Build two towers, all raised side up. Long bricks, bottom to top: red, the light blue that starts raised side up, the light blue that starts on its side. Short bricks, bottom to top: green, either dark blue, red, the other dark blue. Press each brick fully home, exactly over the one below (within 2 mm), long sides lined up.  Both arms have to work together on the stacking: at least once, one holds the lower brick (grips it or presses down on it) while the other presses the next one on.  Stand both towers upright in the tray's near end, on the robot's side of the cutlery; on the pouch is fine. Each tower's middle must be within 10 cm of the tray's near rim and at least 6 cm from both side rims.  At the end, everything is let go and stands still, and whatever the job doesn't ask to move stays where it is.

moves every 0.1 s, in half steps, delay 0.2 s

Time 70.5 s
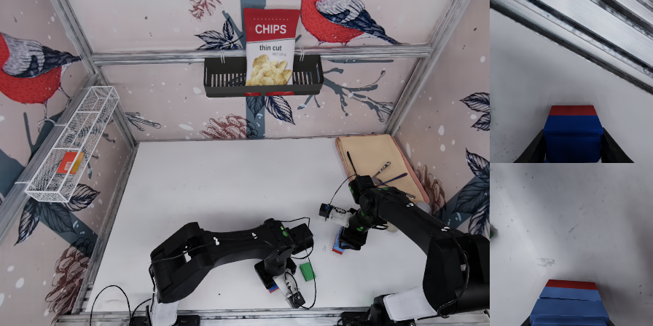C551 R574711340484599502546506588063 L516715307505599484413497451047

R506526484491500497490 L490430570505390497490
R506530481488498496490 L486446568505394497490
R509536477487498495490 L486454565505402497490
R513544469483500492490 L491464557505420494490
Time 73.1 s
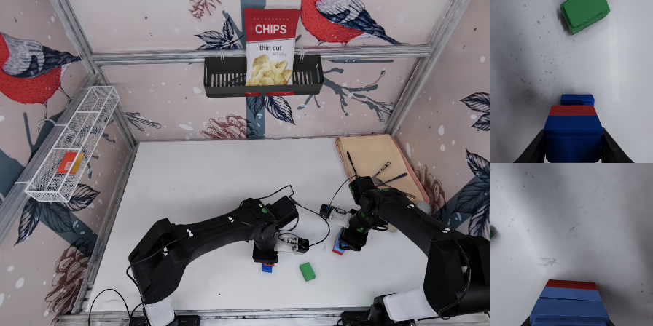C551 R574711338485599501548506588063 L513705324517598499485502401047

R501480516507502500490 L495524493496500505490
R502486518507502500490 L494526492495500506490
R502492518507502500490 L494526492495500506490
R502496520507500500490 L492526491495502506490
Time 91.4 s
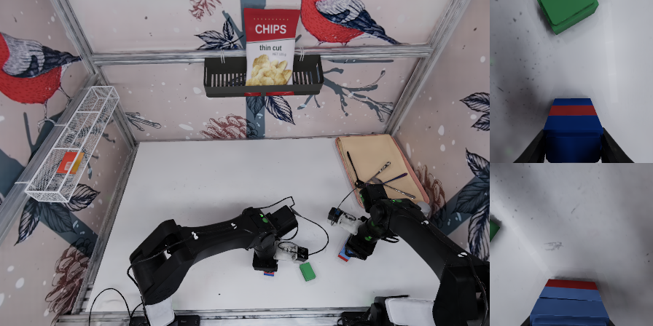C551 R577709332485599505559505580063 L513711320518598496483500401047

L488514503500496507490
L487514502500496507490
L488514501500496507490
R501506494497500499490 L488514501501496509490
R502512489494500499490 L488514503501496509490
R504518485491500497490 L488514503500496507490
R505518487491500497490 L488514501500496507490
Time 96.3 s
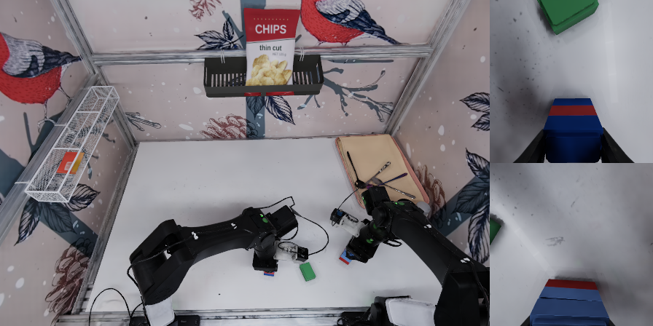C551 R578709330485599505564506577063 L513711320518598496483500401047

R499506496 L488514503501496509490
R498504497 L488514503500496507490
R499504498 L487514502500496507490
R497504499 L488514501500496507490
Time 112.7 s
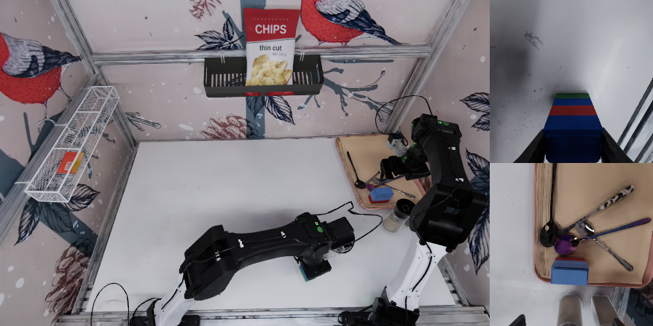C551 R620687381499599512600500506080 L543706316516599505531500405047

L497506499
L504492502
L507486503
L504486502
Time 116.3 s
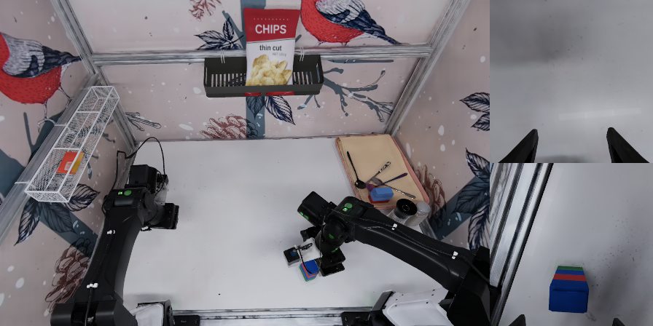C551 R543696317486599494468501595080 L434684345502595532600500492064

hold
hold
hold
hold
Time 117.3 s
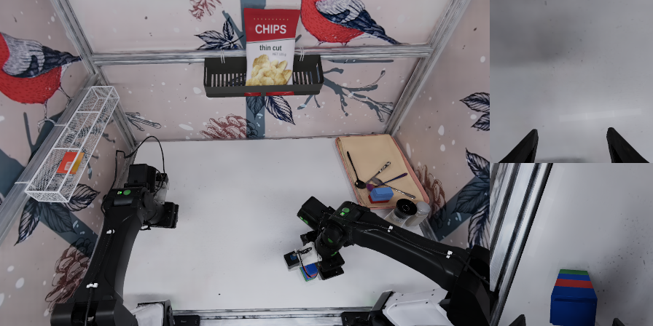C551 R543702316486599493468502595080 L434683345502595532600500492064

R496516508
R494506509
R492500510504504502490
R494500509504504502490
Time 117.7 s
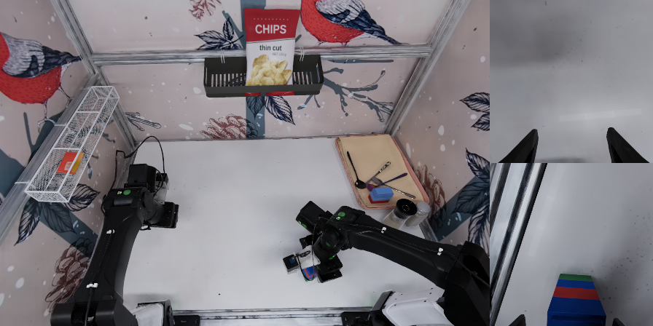C551 R544707315487599492469503595080 L434683345502595532600500492064

R496498508504504502487
R496498508503504501492
R496498505501504502486
R496498505501502502490
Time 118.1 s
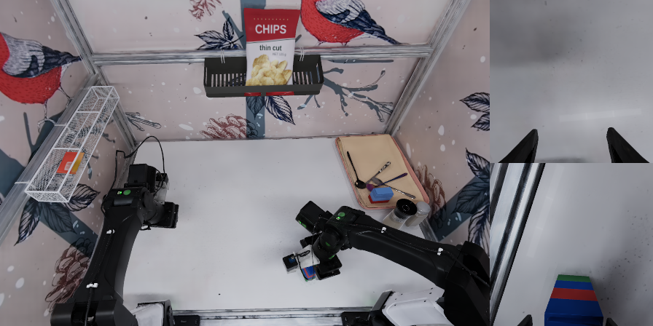C551 R543707316486599493469502595066 L434683345502595532600500492064

R498498504501502502460
R499498503501500502460
R499498503500500500460
R499498503500500500460
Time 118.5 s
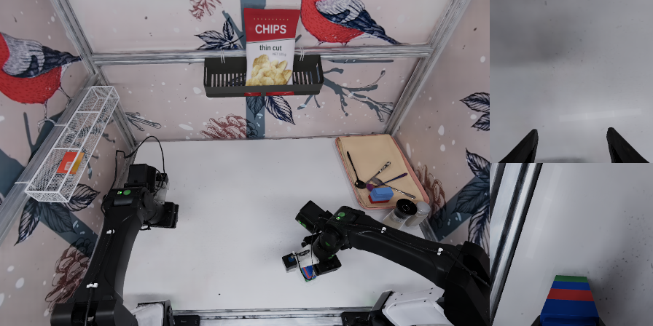C551 R543707316485599494470502595047 L434683345502595532600500492064

R498498501500500500460
R507472500497504495490
R514446500493508493490
R512418543495528493490
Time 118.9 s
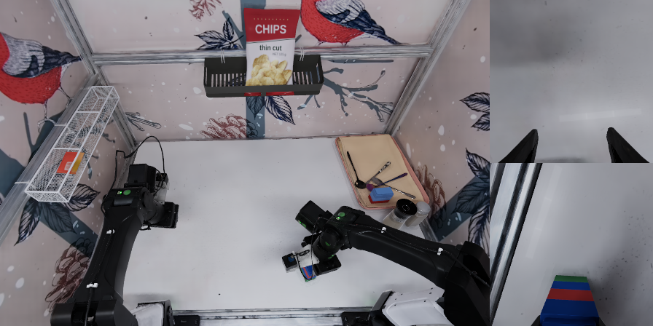C551 R543706316486599493470502595047 L434683345502595532600500492064

R513408583498546497490
R525416618499560496490
R537428632499566496490
R558440635499568496490
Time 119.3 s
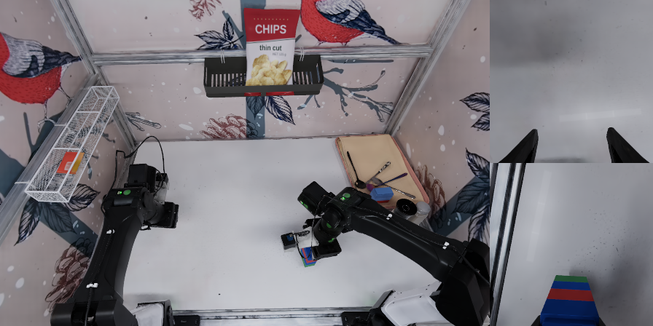C551 R542694327484599497485501599047 L434683345502595532600500492064

R571446636499568496490
R591454629501568497490
R600460625501568497490
R614468613499568496490
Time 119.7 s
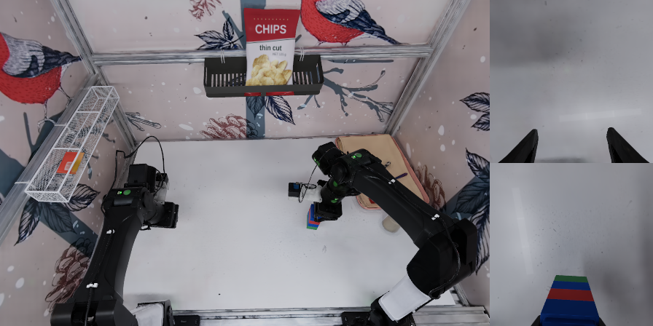C551 R550683352482598505522499597047 L434683345502595532600500492064

R622472608499566496490
R635478594499566496490
R645484585501566497490
R654490569499564498490
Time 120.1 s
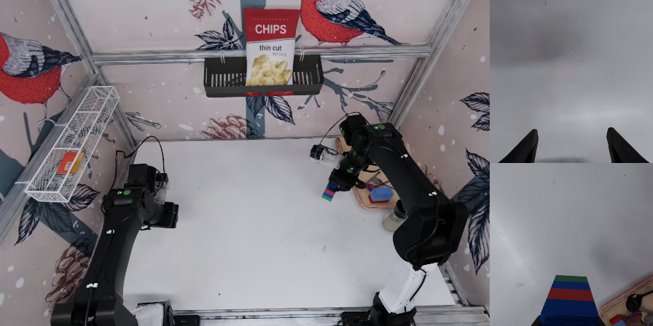C551 R568678373485598513556498583047 L434683345502595532600500492064

R658492561499564498490
R663498546499562498490
R666504534498562497490
R668510516496562498490
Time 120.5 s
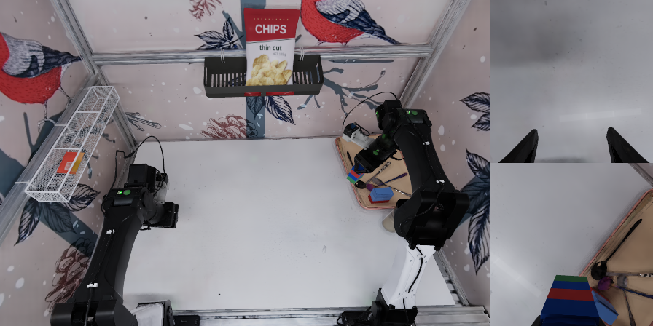C551 R593676387490597520581497558047 L434683345502595532600500492064

R670514504496560498490
R657520489496556498490
R643524479494550499490
R604530468491538501490
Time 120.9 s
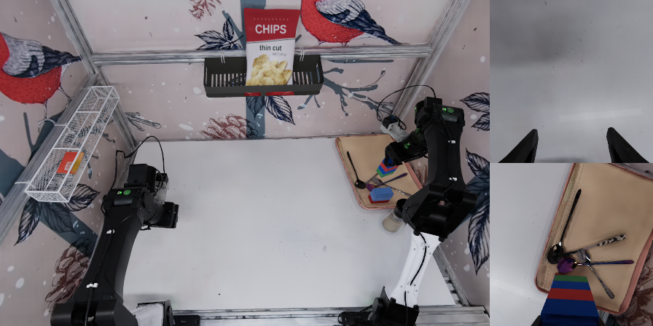C551 R621677391496597523596497528047 L434683345502595532600500492064

R574536464489528502490
R534536462485516503490
R509528467487508502490
R500504483
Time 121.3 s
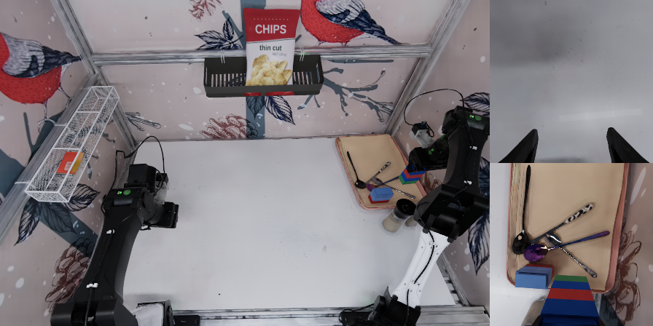C551 R638683386498598518600501507047 L434683345502595532600500492064

R502488492
R506472498506500491490
R506468498508500490490
R506468498506500491490
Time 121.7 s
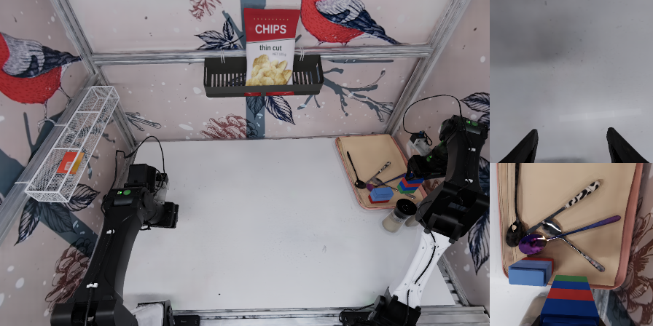C551 R638689383495599511600505505047 L434683345502595532600500492064

R506468498506500491490
R503472498505500494490
R502478499504500495490
R502486499
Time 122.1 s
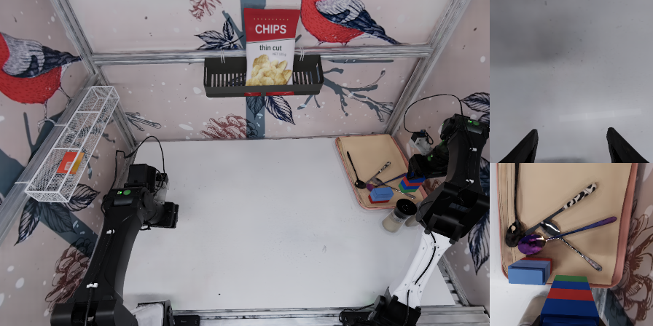C551 R639687383497599513600503505047 L434683345502595532600500492064

R501496502
hold
R497504499
R497506499
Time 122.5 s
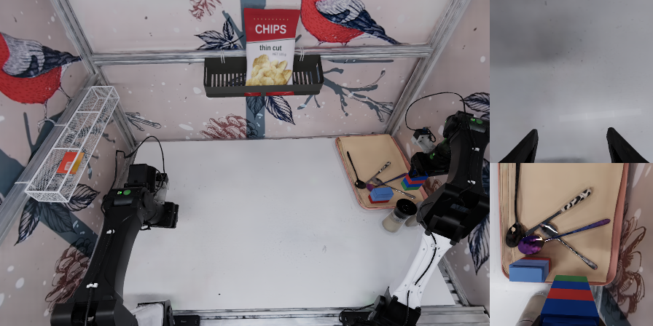C551 R639684383499599515600500505047 L434683345502595532600500492064

R499506498
R500506500
R500506500
R500506500
R500506500
R500506500
R500506500
R500506500
R500506500
R500506500
R500506500
R500504500
hold
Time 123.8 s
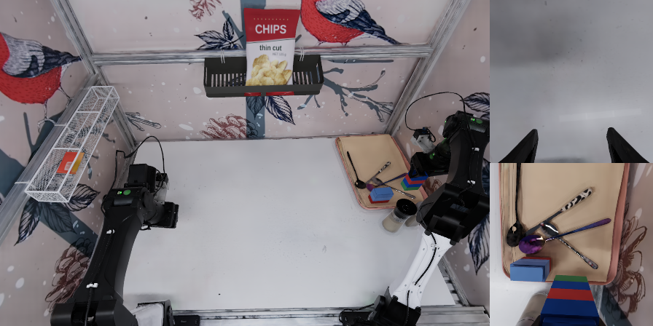C551 R639684383499599514600501505047 L434683345502595532600500492064

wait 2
R506520513506498498490
R511540524512496497490
R510556522511498498490
R511546524517498496490
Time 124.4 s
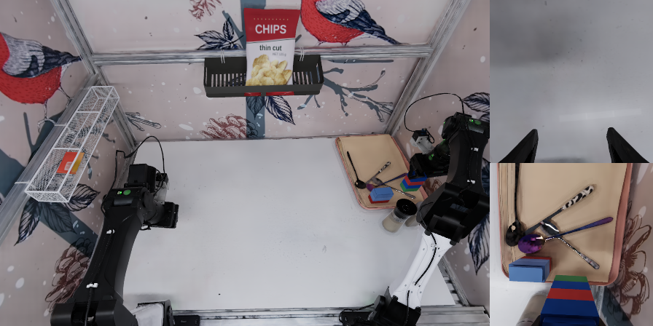C551 R639688382498599513600501505047 L434683345502595532600500492064

R509534520517498496490
R505530514517498496490
R503520508512498497490
R500514500507498500490
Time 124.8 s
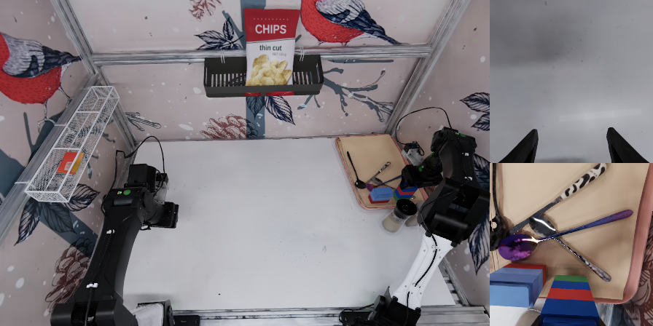C551 R639702382496599511600503505047 L434683345502595532600500492064

R502500503507498500490
R501504502
R501504502
R501506502
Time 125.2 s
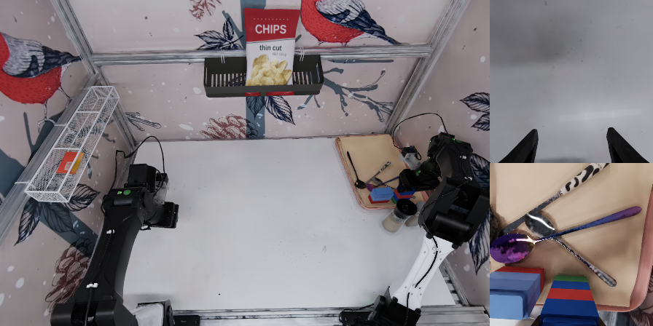C551 R638705382497599512600503505047 L434683345502595532600500492064

R501506502
R501508502
R501508502
R501508502
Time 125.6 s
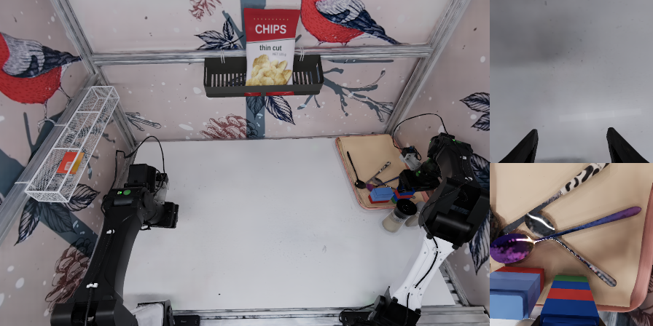C551 R638705382497599512600502505047 L434683345502595532600500492064

R499508503503498501519
R499508503503498501519
R499508503503498501517
R501498504
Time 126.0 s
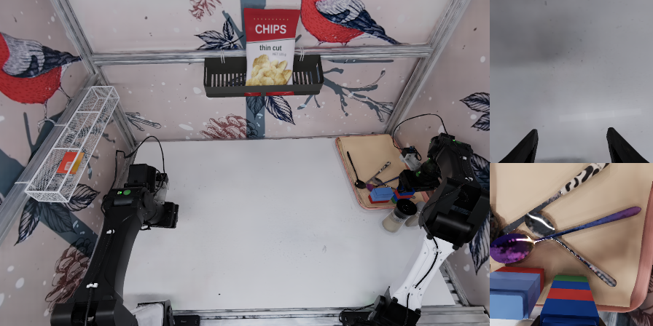C551 R638706382497599513600502506055 L434683345502595532600500492064

R501496502
R502496499
R501496497
R501496497
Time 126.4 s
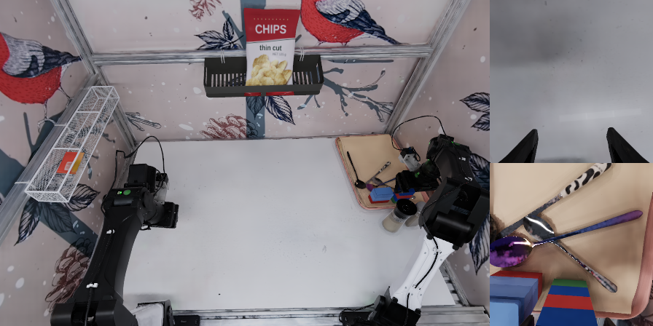C551 R638707383497599515600502507064 L434683345502595532600500492064

R492472481493500505500
R485450467486500507500
R486414466487500506500
R488394469489500505500
R491402477493500505500
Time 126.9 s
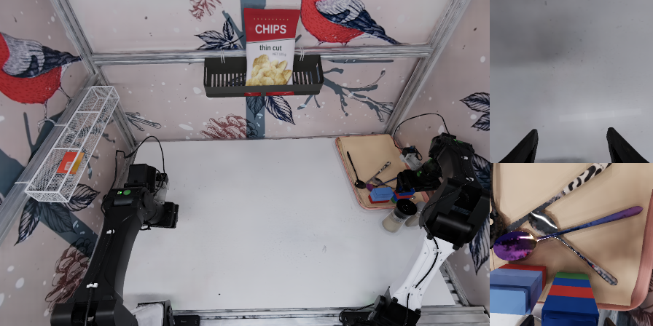C551 R638703381496599513600504506064 L434683345502595532600500492064

R494420480493500505500
R498460489493500505500
R502486499492500503500
R499506498492500503500
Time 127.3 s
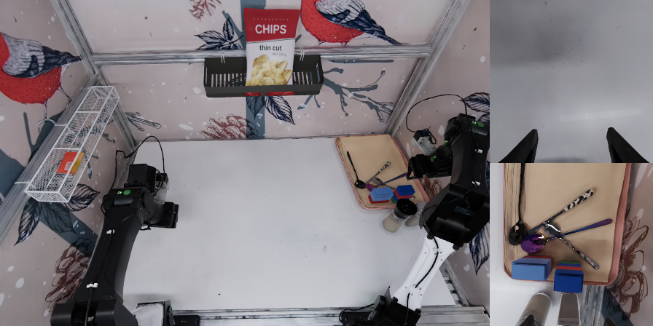C551 R639683381498598518600501507064 L434683345502595532600500492064

R498512497492500503500
R495514493492500503500
R498514497494500502500
R499512498
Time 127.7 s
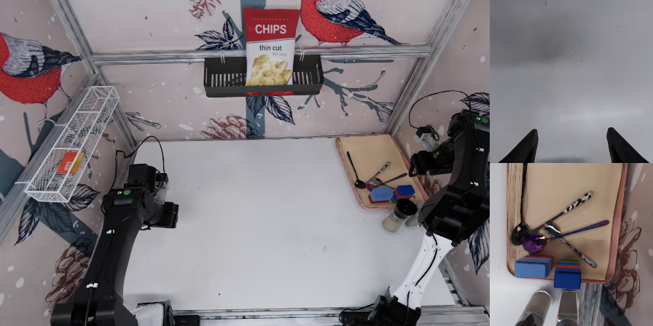C551 R639681382498599517600501507064 L434683345502595532600500492064

R500512500
R500512500
R500510500
hold
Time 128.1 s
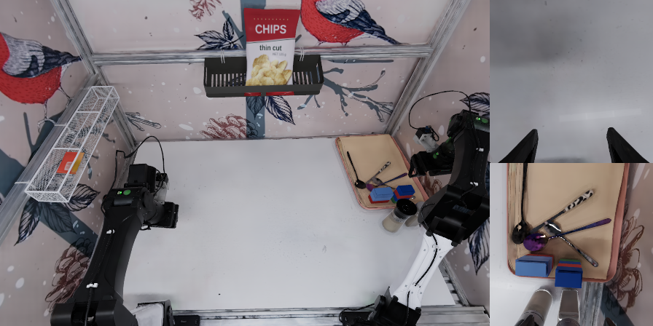C551 R639682381497599516600502506064 L434683345502595532600500492064

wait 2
R491506508499504496500
R481516515500510493500
R448536516495510493494
R419542517494510492494
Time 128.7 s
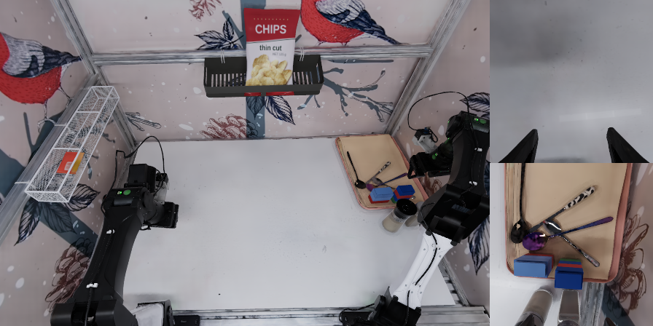C551 R639684381497599514600503506064 L434683345502595532600500492064

R413530518500508490484
R422520524507506488487
R459524521510506490480
R484536516512504492486
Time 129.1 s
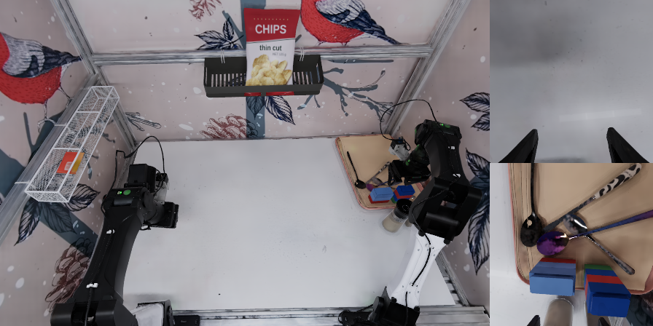C551 R624696382496600503600504506050 L434683345502595532600500492064

R501532502508504494486
R504520495504504495493
R506494501508504494500
R507484503508504494500
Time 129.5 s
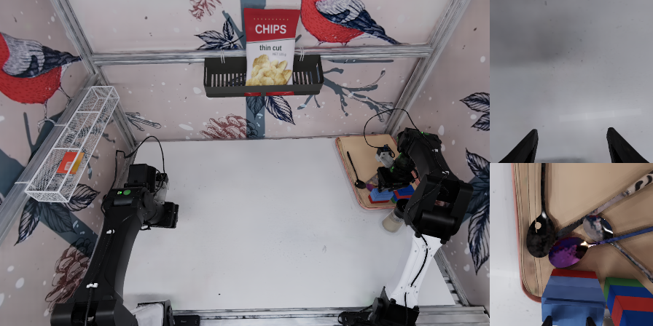C551 R619706382497600501600503506029 L434683345502595532600500492064

R506484501507502495500
R506484501507502495500
R506484501507502495500
R506484501507502495500
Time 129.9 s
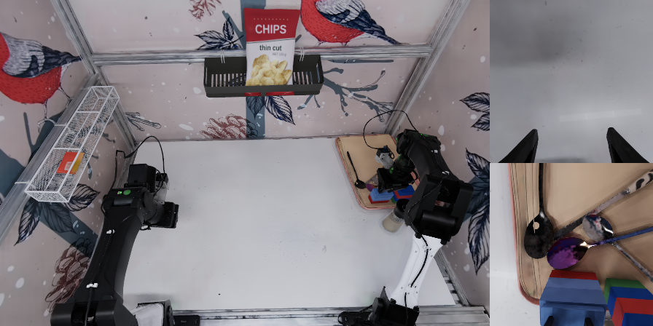C551 R619706382498600501600502506027 L434683345502595532600500492064

R506484501505502497500
R503486501
R502490499
R502494499
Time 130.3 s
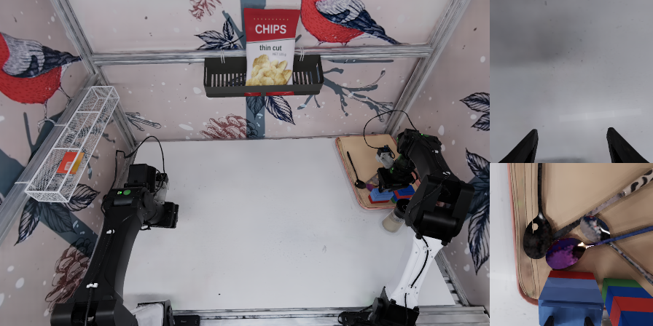C551 R619705382499600503600501506027 L434683345502595532600500492064

hold
hold
hold
R501504497
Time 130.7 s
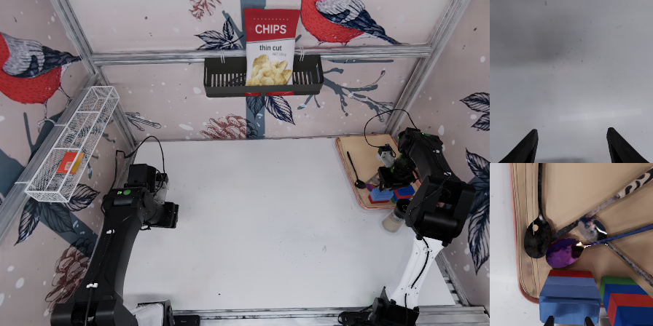C551 R619704382500600504600500505027 L434683345502595532600500492064

R501506497
R501508497
R499508498
R498518494497500502500
R496528491492500503500
R493548478485500506500
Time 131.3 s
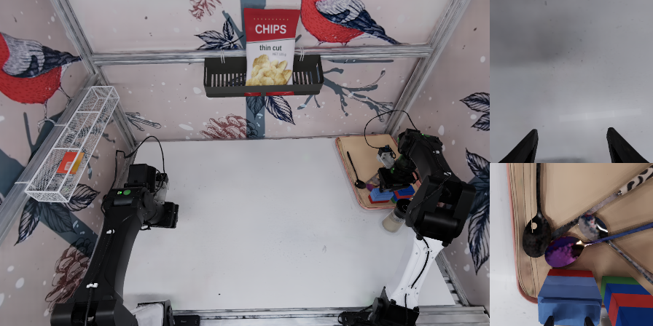C551 R619705382499600503600501505027 L434683345502595532600500492064

R490566471478500507500
R486584461471500510500
R483598454465500512500
R479610444459500514500
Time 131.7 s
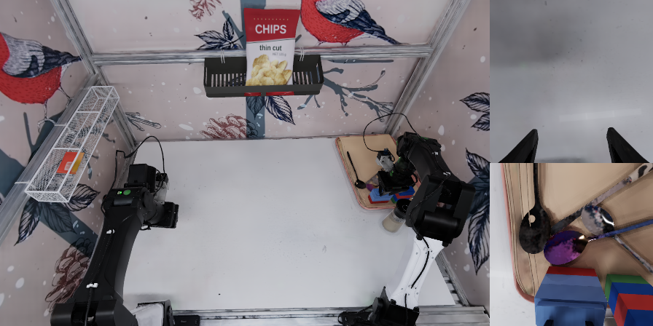C551 R619708380499600500600501505027 L434683345502595532600500492064

R475624432454500517500
R475622435455500516500
R476620437455500516500
R477616438457500515500
R477616438457500515500
R477616438457500515500
R477616438457500515500
R477616438455500516500
R477616438455500516500
R477616438457500515500
R477616438457500515500
R475616439457500515500
R477616438455500516500
R482590452467500513500
R486564466477500509500
R493542478485500506500
R497524488491500504500
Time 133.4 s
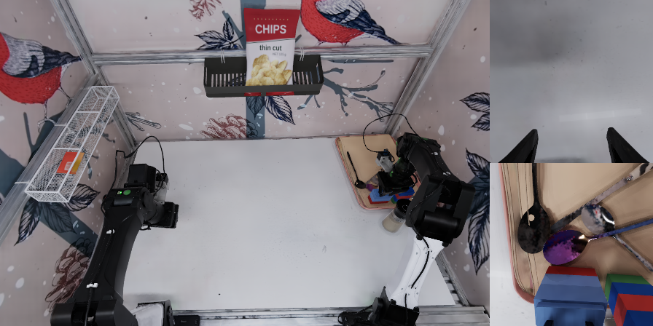C551 R619708379499600501600501505027 L434683345502595532600500492064

R496510491492500503500
R499498496494500502500
R499486496
R499476496
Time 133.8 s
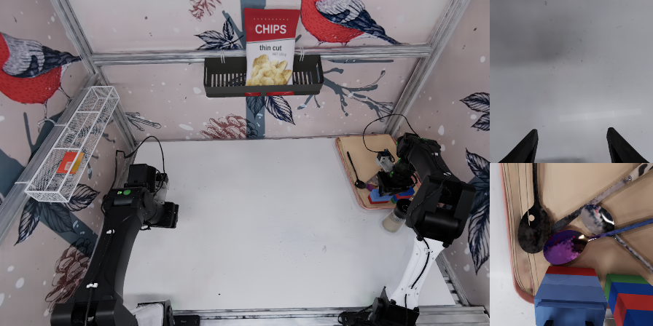C551 R619708379499600501600501505027 L434683345502595532600500492064

R499460498
R499450496
R499436498501500502500
R498430497506500501500
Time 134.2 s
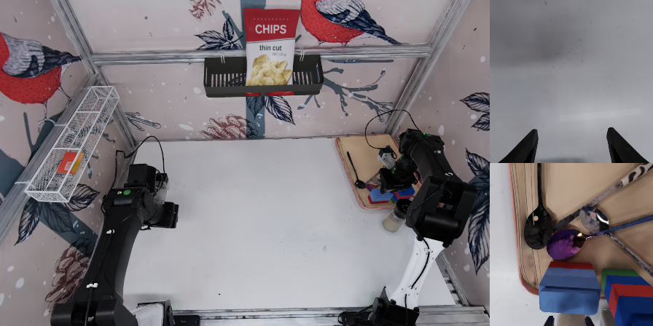C551 R619702380499600501600501505027 L434683345502595532600500492064

R498438494507500503500
R498438497508498502500
R496454498508498502500
R493474500505498504500
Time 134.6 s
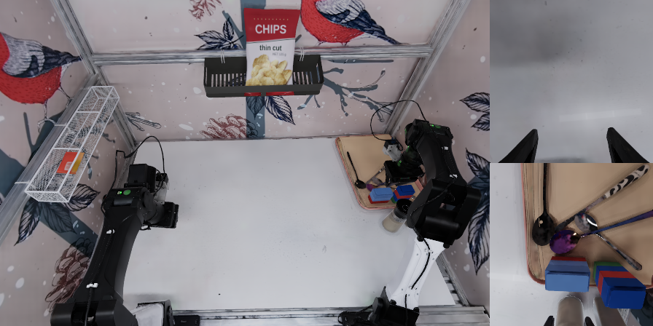C551 R620693380500600505600499504027 L434683345502595532600500492064

R492490498
R491496501
R492496503
R492496503
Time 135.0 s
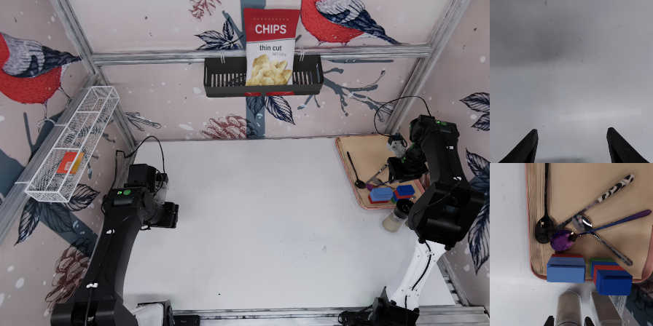C551 R621688380501600507600498504027 L434683345502595532600500492064

R493498505
R496498505
hold
hold
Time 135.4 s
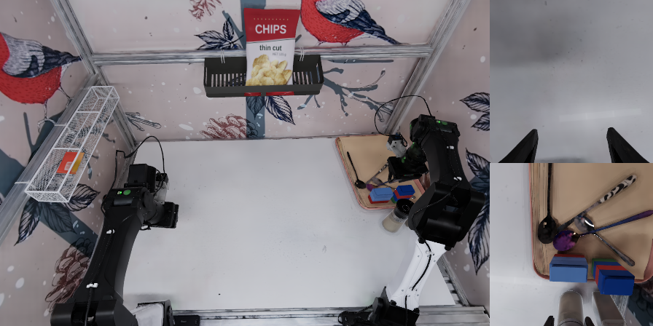C551 R620688380500600508600500504027 L434683345502595532600500492064

R500506500
R500508500
R502508499
R502508499
